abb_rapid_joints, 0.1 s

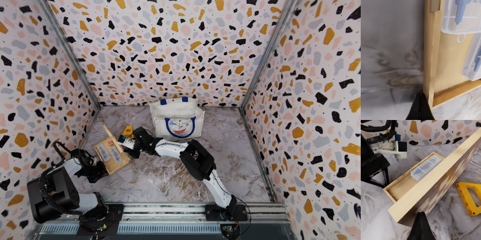R joints 55 128 94 -2 -24 -17, 287 228 109, 10 83 -54, 99 -11 2, 0. L joints 30 77 29 -39 22 -13, 194 341 13, 26 -30 -92, 61 -69 39, 0. Camera -148 -63 884, 65 -1 -76, 0 -100 2
T_ROB_R: MoveAbsJ [55.0,127.8,93.8,-2.3,-23.6,-16.6], vmax, fine, tool0;
T_ROB_R: g_MoveTo 0.0;
T_ROB_L: MoveAbsJ [30.1,76.7,29.4,-38.9,22.1,-12.7], vmax, fine, tool0;
T_ROB_L: g_MoveTo 0.0;

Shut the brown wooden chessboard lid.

T_ROB_R: MoveAbsJ [59.4,130.4,96.7,-0.4,-20.4,-13.1], vmax, fine, tool0;
T_ROB_L: MoveAbsJ [29.3,77.1,28.7,-37.1,21.5,-13.7], vmax, fine, tool0;
